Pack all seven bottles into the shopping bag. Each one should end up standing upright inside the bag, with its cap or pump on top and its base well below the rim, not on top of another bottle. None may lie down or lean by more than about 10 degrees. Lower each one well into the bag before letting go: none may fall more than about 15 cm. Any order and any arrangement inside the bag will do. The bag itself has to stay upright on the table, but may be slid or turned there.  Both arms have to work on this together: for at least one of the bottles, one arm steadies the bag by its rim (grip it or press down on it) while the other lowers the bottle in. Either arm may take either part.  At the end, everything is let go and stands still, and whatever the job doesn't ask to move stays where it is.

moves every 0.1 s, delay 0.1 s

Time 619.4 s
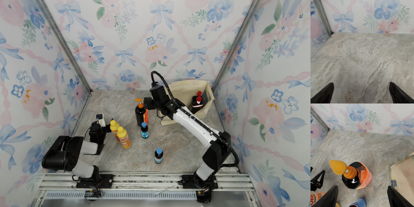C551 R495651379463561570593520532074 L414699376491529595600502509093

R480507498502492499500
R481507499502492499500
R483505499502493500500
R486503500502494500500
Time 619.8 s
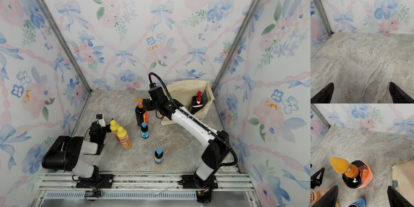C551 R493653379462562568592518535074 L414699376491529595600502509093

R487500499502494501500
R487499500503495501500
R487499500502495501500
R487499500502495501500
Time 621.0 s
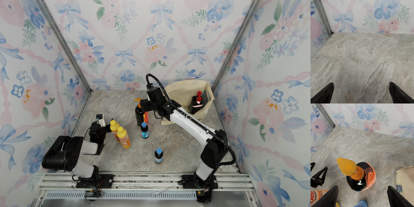C551 R489654379458560568590517540074 L414699376491529595600502509093

hold
hold
hold
R493502504503496499500
R485504507506492498500
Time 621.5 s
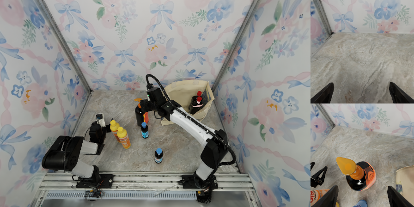C551 R489654379458560568590517540074 L414699376491529595600502509093

R479511511508490496500
R477518512508489494500
R477523514509489493500
R478523516510490492500
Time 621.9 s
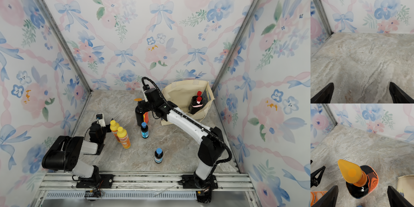C551 R484658381455558568587510548074 L414699376491529595600502509093

R482526515507491492500
R485530512504493492500
R491521507502495494479
R495511504501497497479
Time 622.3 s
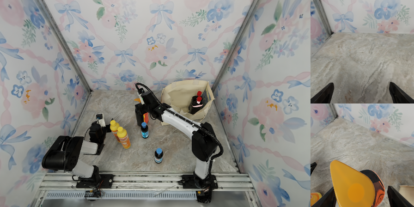C551 R480668385455560566583501556070 L414699376491529595600502509093

R497501502502498499488
R498497502
R499497501
R499499501
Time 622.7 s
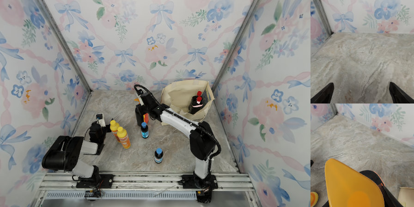C551 R479670386455560566582498557054 L414699376491529595600502509093

R499499500500500500460
R500500500500500500460
R500500500500500500464
R501500501500500500466
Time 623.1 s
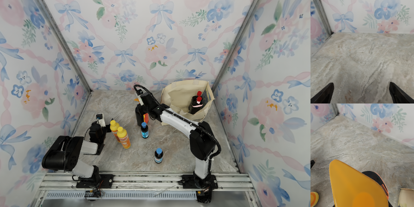C551 R478670386454559566581498558035 L414699376491529595600502509093

R501500501500500500466
R501500501500500500466
R501485501
R501470501
R501455501
R501441501
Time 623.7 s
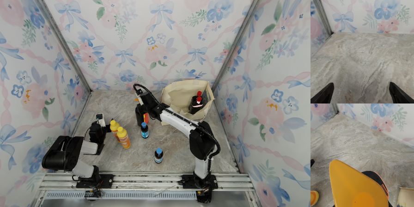C551 R478669385455562564581498558035 L414699376491529595600502509093

R501428501503501504490
R499429504507501507490
R496415507511501511490
R494417509514501513490
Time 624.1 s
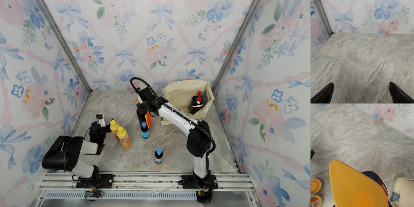C551 R480668383462573556580496559035 L414699376491529595600502509093

R492420511515502515490
R493427512516502515490
R493433511516502515490
R493433511516501515490
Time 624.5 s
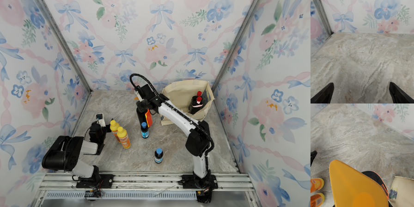C551 R480664383462574556580496559035 L414699376491529595600502509093

R492432512516501515490
R492432512516501515490
R493437511515501514490
R495450509513501512490
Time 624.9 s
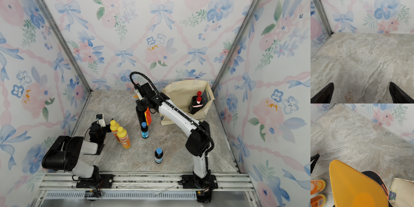C551 R479659384460571558580497559035 L414699376491529595600502509093

R497463506510501509490
R499473504507501507490
R498482504505501505490
R498488504504501504490
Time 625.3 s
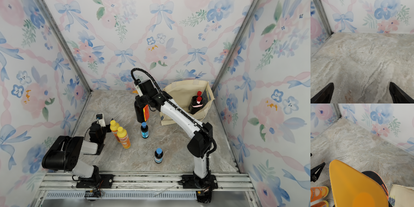C551 R479650385456564563581498559035 L414699376491529595600502509093

R498493504503501502490
R499496503
R500498502
hold
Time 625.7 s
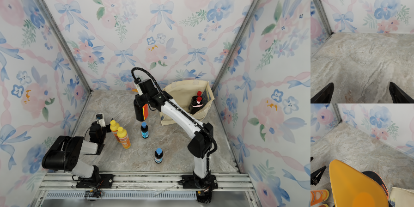C551 R478649386455561565581498558035 L414699376491529595600502509093

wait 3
R506495492498499499490
R513490484496497498490
R520476477497496499490
R525463470498495500490
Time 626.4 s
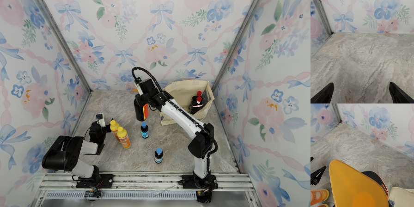C551 R479647384455561565581498558035 L414699376491529595600502509093

R527456469499495501490
R528454472501495502490
R527460473500495501490
R526470473499495499490
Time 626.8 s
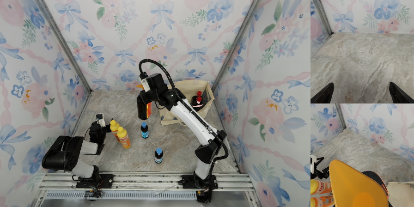C551 R487630376450556566580501560035 L414699376491529595600502509093

R528475472497495498490
R530476470497494497490
R534473471497495498490
R537470472499496499490
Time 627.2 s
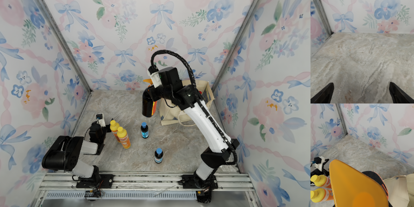C551 R498614369448551568580501560035 L414699376491529595600502509093

R540468479502498500490
R541469486503501500490
R536480496503502499490
R531490505502503497490
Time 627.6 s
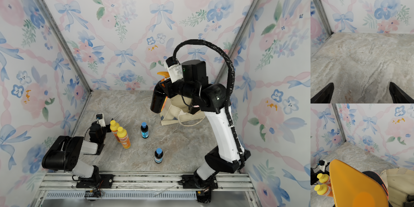C551 R514596361448542575582500557035 L414699376491529595600502509093

R526504514499504495490
R523512520497504494490
R510518521495502495490
R506521525495501495490
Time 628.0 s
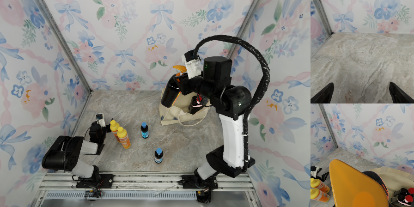C551 R529589360457536583588497547035 L414699376491529595600502509093

R505520526496500495490
R505519527497500495490
R505518527497500495490
R500517525498499496490
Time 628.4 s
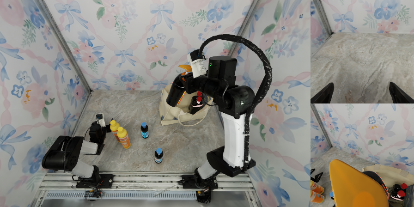C551 R534590362462538584590496543035 L414699376491529595600502509093

R497516524498498496490
R495516524497497497490
R496515525498497497490
R496515525498497497490
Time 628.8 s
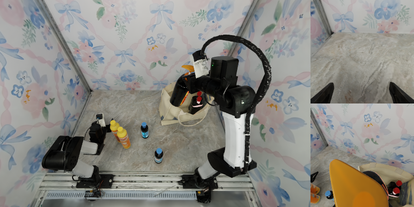C551 R538591363465539585591494540035 L414699376491529595600502509093

R495516526498497497490
R495516526498497497490
R493515524498496497490
R491512523499496498490
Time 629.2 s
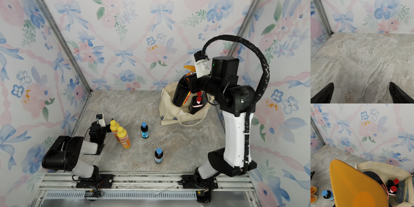C551 R540593365468541585592493538035 L414699376491529595600502509093

R489511521499495498490
R488511521499495499490
R489511521499495499490
R489511521499495499490
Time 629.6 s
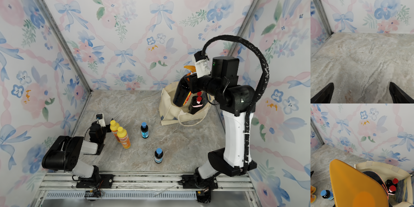C551 R541593365468541585592492538035 L414699376491529595600502509093

R490508520499496499490
R492504518
R494500516
R496496511503500501490
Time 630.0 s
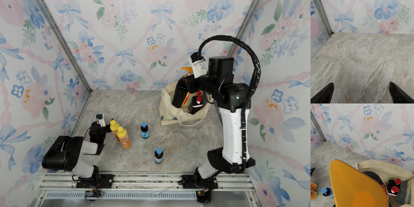C551 R539597368466545582591492542035 L414699376491529595600502509093

R499491506505500501490
R500487502506500502490
R500487502506500502490
R500488502506501502490
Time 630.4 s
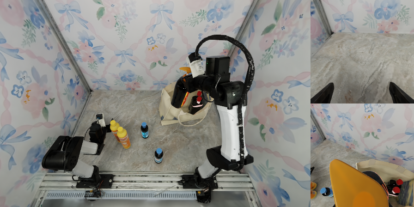C551 R538599370466547582590493542035 L414699376491529595600502509093

R500488501505501501490
R500488501505501501490
R500487500505501502490
R501487500505501502490
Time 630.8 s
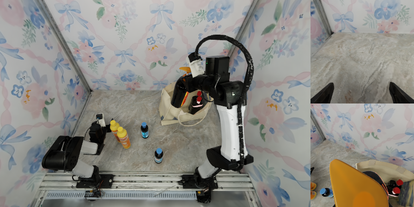C551 R538599370466546582590493542035 L414699376491529595600502509093

R503486508508500501490
R505483515512499499490
R506488520512497499490
R505495525511496498490
R503507528508494497490
R500515529505491497490
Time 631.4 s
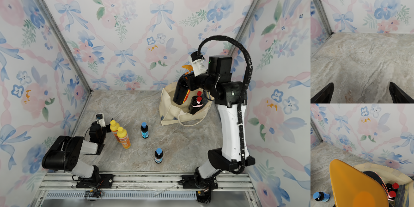C551 R541599374467543584590489541035 L414699376491529595600502509093

R497523528503489498490
R496526526502488499490
R493516519504489499490
R491516516503488500490
